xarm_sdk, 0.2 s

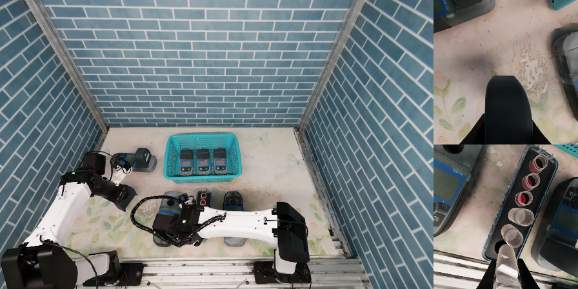R 124 2 136, 39 -4 -92, 34 -92 18, 23. L 258 304 131, 31 -15 -94, -42 -91 0, 41. Camera -131 -52 890, 64 -2 -76, -2 -100 1
right.set_servo_cartesian([123.9, 2.2, 135.7, 168.7, -20.1, 24.3])
right.set_gripper_position(210)
left.set_servo_cartesian([258.4, 304.0, 131.0, 180.0, -20.1, -25.0])
left.set_gripper_position(367)

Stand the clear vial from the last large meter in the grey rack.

right.set_servo_cartesian([125.0, 6.6, 124.9, 169.2, -20.2, 24.2])
right.set_gripper_position(111)
left.set_servo_cartesian([258.4, 304.0, 130.9, 179.9, -20.1, -25.0])
left.set_gripper_position(272)
